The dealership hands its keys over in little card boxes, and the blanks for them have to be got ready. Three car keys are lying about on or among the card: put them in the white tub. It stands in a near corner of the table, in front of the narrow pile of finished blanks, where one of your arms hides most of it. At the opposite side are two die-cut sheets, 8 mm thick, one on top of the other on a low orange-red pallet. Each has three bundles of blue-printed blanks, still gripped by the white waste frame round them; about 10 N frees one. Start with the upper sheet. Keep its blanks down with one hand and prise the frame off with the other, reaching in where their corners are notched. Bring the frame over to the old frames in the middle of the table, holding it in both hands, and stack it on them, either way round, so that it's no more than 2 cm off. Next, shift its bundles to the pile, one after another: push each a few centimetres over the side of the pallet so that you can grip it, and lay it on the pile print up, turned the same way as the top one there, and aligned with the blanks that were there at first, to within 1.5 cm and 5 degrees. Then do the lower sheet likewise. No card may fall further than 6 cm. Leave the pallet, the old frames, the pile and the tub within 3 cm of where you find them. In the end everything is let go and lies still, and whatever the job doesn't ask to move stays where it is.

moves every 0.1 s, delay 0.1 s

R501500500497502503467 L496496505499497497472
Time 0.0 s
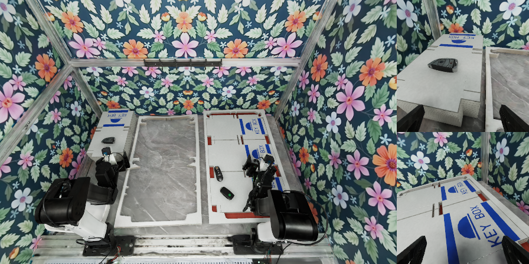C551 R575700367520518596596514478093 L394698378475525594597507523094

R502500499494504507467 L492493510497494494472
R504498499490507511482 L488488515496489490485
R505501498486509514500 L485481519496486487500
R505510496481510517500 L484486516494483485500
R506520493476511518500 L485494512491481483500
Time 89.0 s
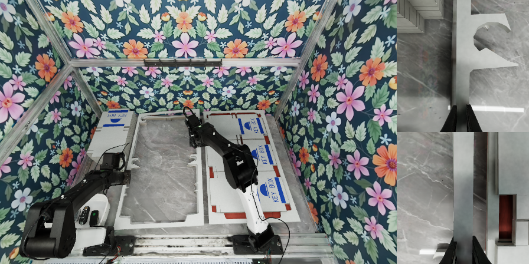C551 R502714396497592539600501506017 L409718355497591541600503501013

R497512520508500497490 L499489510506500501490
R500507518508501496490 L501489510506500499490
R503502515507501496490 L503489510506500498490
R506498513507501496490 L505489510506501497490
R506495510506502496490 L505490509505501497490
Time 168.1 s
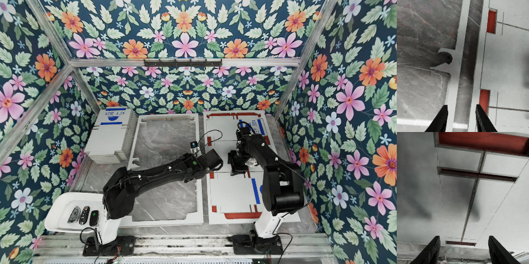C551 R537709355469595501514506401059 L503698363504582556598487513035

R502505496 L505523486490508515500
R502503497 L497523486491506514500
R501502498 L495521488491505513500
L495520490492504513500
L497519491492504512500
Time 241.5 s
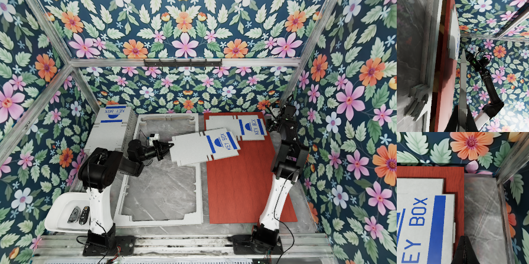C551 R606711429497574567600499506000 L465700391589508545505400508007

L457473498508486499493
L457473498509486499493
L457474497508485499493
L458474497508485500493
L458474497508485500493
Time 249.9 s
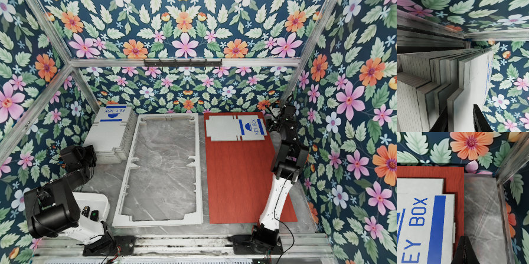C551 R606711429497574567600499506000 L362697380479547586500412548029

R499504503501500500500 L502499495
R499508505 L502498489
R499510506502501500500 L502496482
R499513505 L501496478
R499516503 L501496475
R500517502 L503497475
R501517502 L510502479498503498500
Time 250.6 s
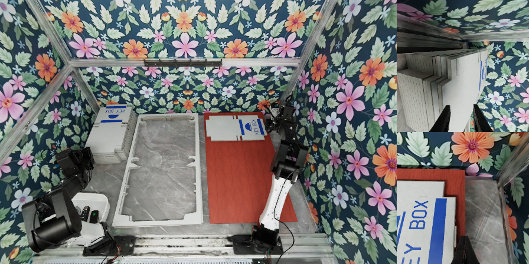C551 R605711431497573569600498506000 L362691373477542588502410544029

R501517502 L516507483496505497500
R500519501 L525508493496508496514
R500521500 L531506500496510496514
R500523499 L538505508496513496508
R500523500 L541503512496515495500
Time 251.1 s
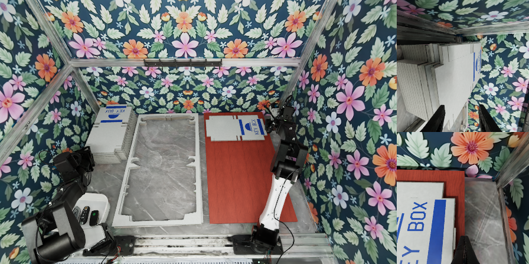C551 R606712431498572570600498506000 L370687372485541590506409542043

R500523500 L540499515497515496500
R500524500 L539494518499515497500
R500524500 L539495520500515497500
R500524500 L540501520499515497500
R500522500 L540509520498515496500
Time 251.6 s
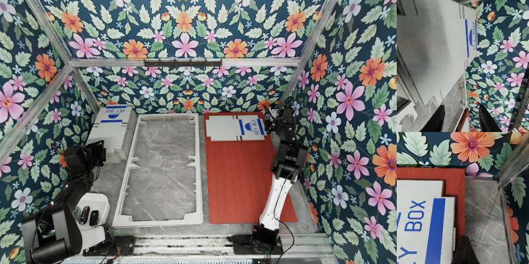C551 R606713431498572570600498506000 L384684379502539592512409539043

R500520499 L540512521499515497500
R499519499 L539512522500515497500
R499519499 L539509523501515497500
R499517499 L539507524503515497500
R500511499 L540505524503515497500
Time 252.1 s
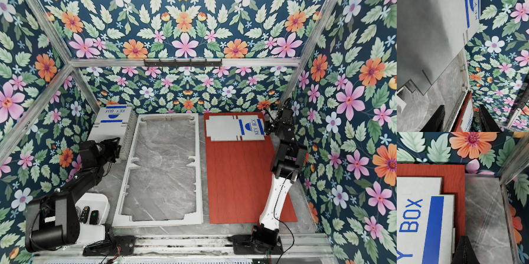C551 R605717431498573569600499505000 L403688388522540589518409537043

R494504500 L540506524503515497500
R488499501 L540506524503516498500
R479499500 L540507524503516498500
R471499497 L541508523503516498500
R466499495 L542509522503516498500
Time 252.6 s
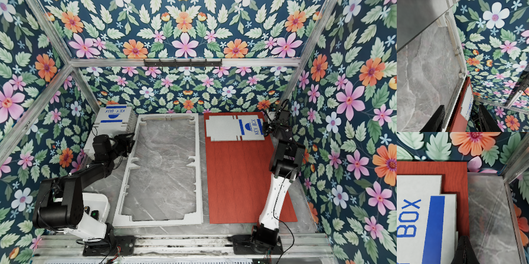C551 R604719432500571570600497503000 L417690396538536585521407530043

R458499494497497503500 L542510521503516498500
R452500493496496504500 L541510521502516498500
R450501492496496504500 L541511521502517498500
R451500491496496504500 L542512521502517498500
R454501491495497504500 L542514520502517498500
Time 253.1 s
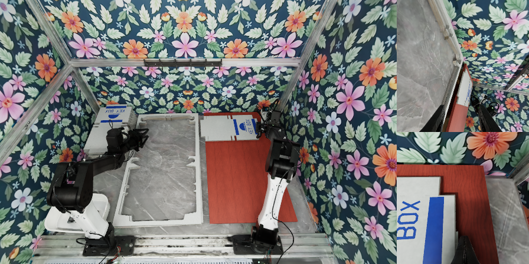C551 R593718433502570572600495502000 L435691406556531577525405520043

R458501491495497504500 L543516518501517499500
R462501491495497503500 L542517517501517499500
R470500490495497503500 L541520517501516499500
R477501489495497504500 L539524516500516499500
R482501489495497504500 L538531515499516499500
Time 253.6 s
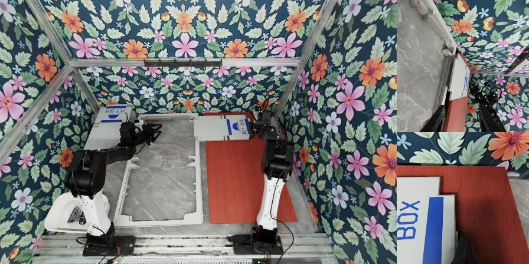C551 R585718433502570572600495502000 L451693414569527567526404512043

R484501489495496504500 L537535514499516499500
R484500489495496503500 L536538513499515499500
R484501489495496503500 L536539511500515499500
R485501490495496503500 L536538511500515499500
R488501493496497503500 L534536510500514499500
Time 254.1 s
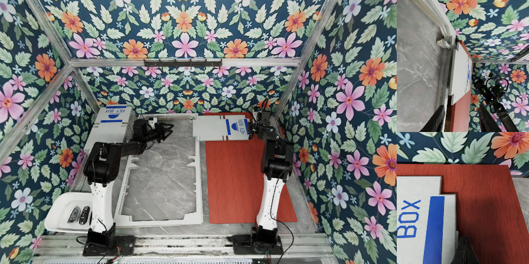C551 R583718431501571570600497503000 L467703422581525553526404505043

R493500496498498502500 L524530506499511500500
R497500498 L521529504498509500500
L518529503497507500500
L518531504496506500500
L516534501495505501500
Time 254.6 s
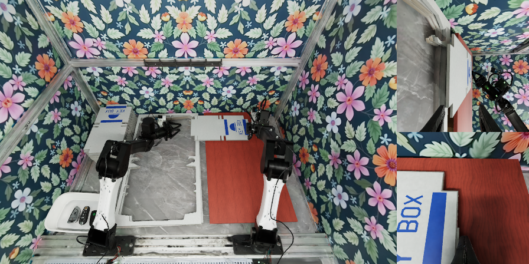C551 R581719430498573568600498504000 L475705426585521547525403498043

L512532498494504501500
L510530498494504501500
L508528500494503501500
L508528501494503501500
L509530499494502501500
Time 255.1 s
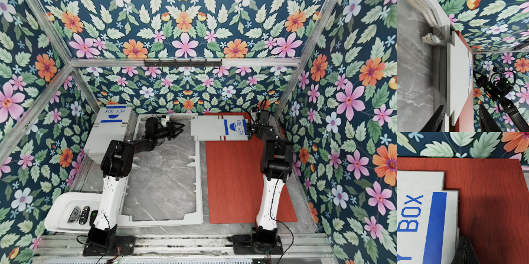C551 R581719430498573568600499505000 L479707428587521545525403496043

L510532499493502501500
L510532499493502501500
L507530500494502501500
L503528499493501501500
L501527498493501501500
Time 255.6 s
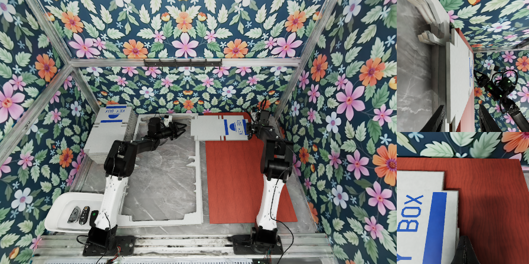C551 R581719430498573568600499505000 L482709429588520544525403495043

L501527498493501501500
L501527498493501501500
L500526498493501501500
L500525497493501501500
L500517496495501501500
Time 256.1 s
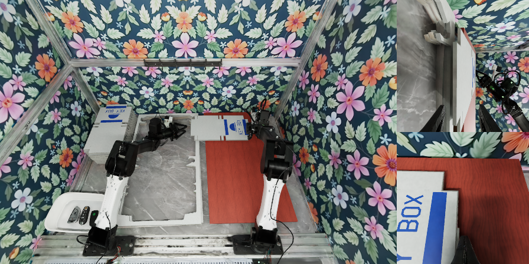C551 R581719430498573568600499505000 L482713429587522543526403498043

L501506498
L501497499
L501496500
L500496500
L500496501
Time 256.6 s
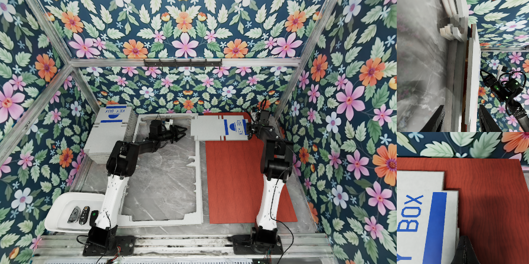C551 R581719430498573568600499505000 L483717428588525541526404502043

L500496501
L500496501
L500497501
L500497501
L500498500
L500498500
hold
R507494501 L502500502
R514489501 L504501504
R524482501 L508503507500501500500
R534476501 L511509508
R543472503501501498540 L515517508497501501500
R550472503501502497540 L518523506495501502500
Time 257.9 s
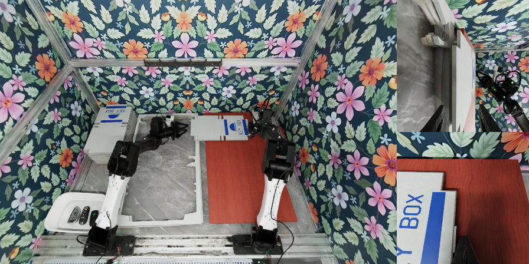C551 R583716430494573568600502507007 L485712431588521542525403497043

R546478501501501497540 L520522506495500502500
R540486500499501497521 L521518507495499502500
R526497498498500497513 L518516508496498502500
R517503499497500497500 L515516508496498502500
R512509499497501497500 L507518506496497502500
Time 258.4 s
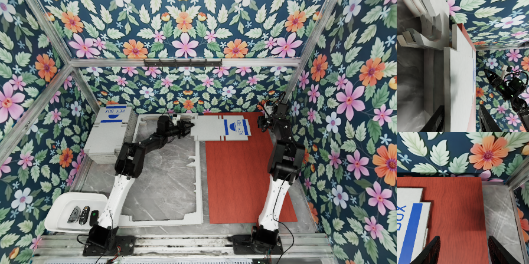C551 R596706431495571570600501506059 L495713434590521539524403496043

R512508500498501497500 L502520504495497502500
R512507502499502497500 L498519502495497502500
R513506502499502497500 L498517502496497502500
R511505502499502498500 L498515502497498502460
R511502501499502498500 L498515502497498502460
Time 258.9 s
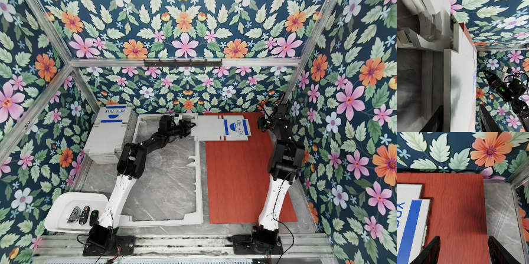C551 R596708431494572569600501507059 L496714435589522539525403498032

R509500499500502498500 L499513502498498501478
R506499499 L499510500499499501489
R503500500 L499510500499499502489
R500499500 L499510500499499502489
L496499499499499498490
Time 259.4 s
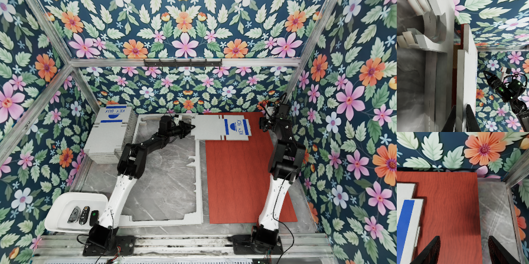C551 R599709430497573568600499506059 L496715435589522539524403499011

L494489498499499494490
L492480496499499491490
L493470495499500489490
L492462496500500488490
L491457498499501489490
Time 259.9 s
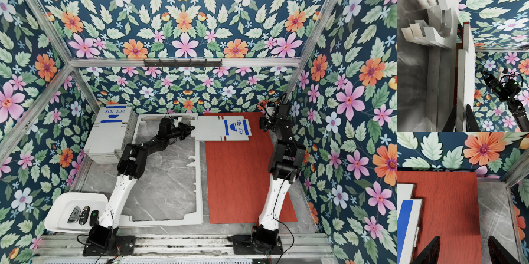C551 R599709430497573568600499505059 L495716434590517540519402500011

L491454499500501490490
L490452500501501491491
L489453500501501492491
L489455500502501492492
L488455500502501492492
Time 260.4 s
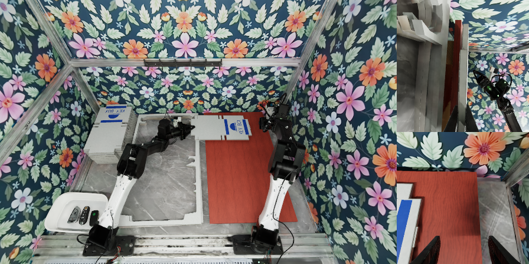C551 R599709430497573568600499505059 L495713433591511540511401503008

L488454500503501492493
L488452500504501493493
L490452501505501494493
L491451501506501494493
L491451501506501494493
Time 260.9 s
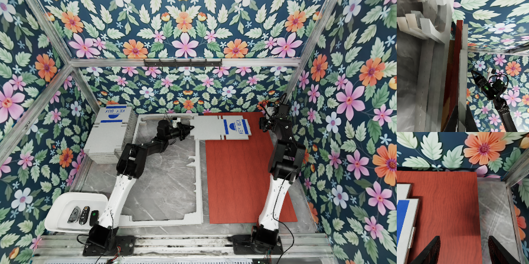C551 R599709430497573568600499505059 L494713432591510540509401506008

L491451501506501495493
L491451501506501495493
L493452502507501495493
L496460502507501496493
L500467500507501496493
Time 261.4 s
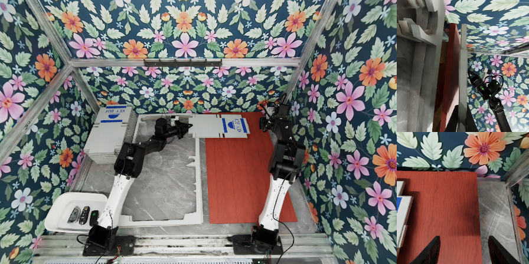C551 R599709430497573568600499505059 L491709433591509541507400507007

L505472497507502497493
L508476495507503498493
L507480496507502498493
L504488498505501499493
L503495499503501499493
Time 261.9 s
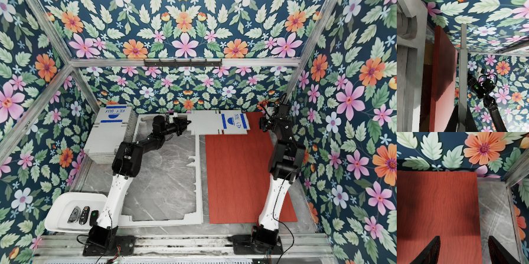C551 R599709430497573568600499505059 L491702434591505541504400503007

L502500500
L501502501
L500503502
L500503502
L500503502
L500503502
L500503502
L500502502
L500503502
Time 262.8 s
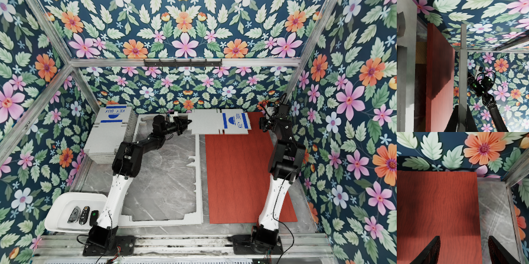C551 R599709430497573568600499505059 L491700433592503540504400500007

L500505501
L500506501
L500507500
L500507500
L493505494499498501493
L486503489499496501493
L477500482499494501493
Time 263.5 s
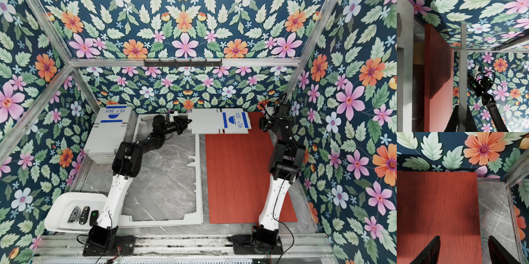C551 R599709430497573568600499505059 L491701433591503540504400501007

L472486479501493500493
L465466479506491499493
L459453481510488498493
L456451482511487498493
L456457481511486498493
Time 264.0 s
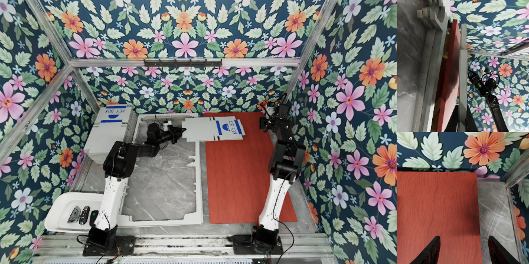C551 R599709430497573568600499505059 L481705422587510548506401509007

L457466480509486498493
L458474478507486499493
L457476478506485499493
L456475478506484499493
L455472479507483499493
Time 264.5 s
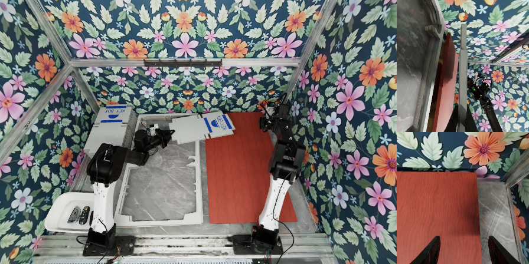C551 R599709430497573568600499505059 L464699412577509563505400508007

L455471480507483499493
L454471481507483499493
L454474480507482500493
L453476480506482500493
L453478479506481500493
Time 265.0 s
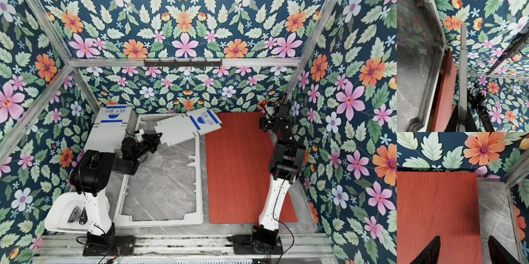C551 R599709430497573568600499505059 L447694404563509577504400508007

L453480479506481500493
L453480479506481500493
L453481479506481500493
L453480478506480500493
L452480478507480501493
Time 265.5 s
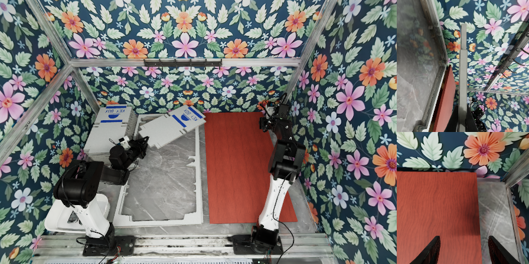C551 R599709430497573568600499505059 L430691395544509589504400509007

L452481477506480501493
L452482478506479501493
L452484478506479501493
L451486479505479501493
L450488479505478501493
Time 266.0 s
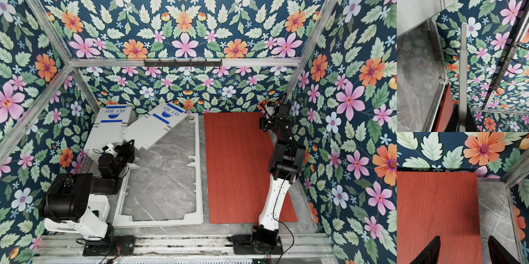C551 R599709430497573568600499505059 L415688388524508597503400508007

L450488480504478501493
L450489481504477501493
L449491483503477501493
L448494485502476501493
L447498488501476501493
